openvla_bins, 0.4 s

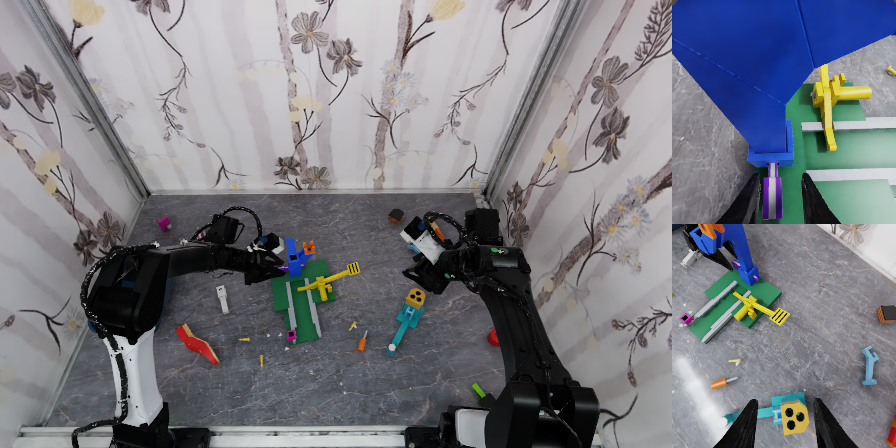R 171 94 809, -54 11 83, 63 -60 49, 38. L -154 120 1000, 81 24 54, 20 76 -62, 27. Camera 903, 0 -64 -77

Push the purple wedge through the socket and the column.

125 133 124 109 143 144 107 124 123 114 126 132 129 80
